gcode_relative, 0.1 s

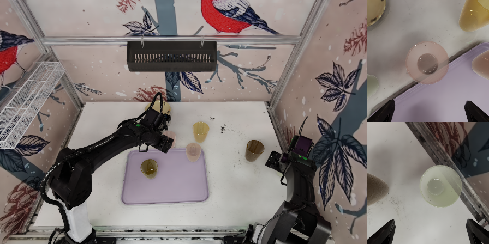R 267 -467 121, 39 -29 -87, -57 -82 2, 88. L 401 46 118, 42 -24 -87, -52 -86 -1, 87. Camera -113 -54 881, 64 0 -77, 0 -100 0

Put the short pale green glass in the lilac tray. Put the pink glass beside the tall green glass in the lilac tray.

T1 G91 G1 X-0.7 Y-2.5 Z-0.2 A0.0 B0.0 C0.0 S90.9
T2 G91 G1 X0.6 Y-0.2 Z-0.1 A0.0 B0.1 C-0.1 S87.6
